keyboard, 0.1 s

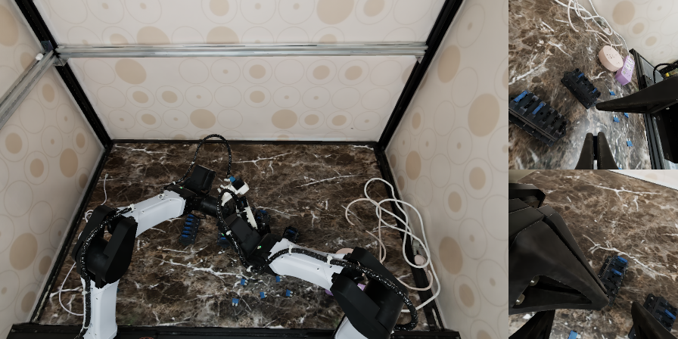R -25 811 421, -8 66 75, 97 -12 21, 75. L -31 807 440, 89 43 -16, 13 -56 -82, 4. Camera 929, -1 79 62, 100 1 0

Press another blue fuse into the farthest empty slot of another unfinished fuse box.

R> d2 f9 e4 j1 L> a4 w10 i3 e2 j1 x4
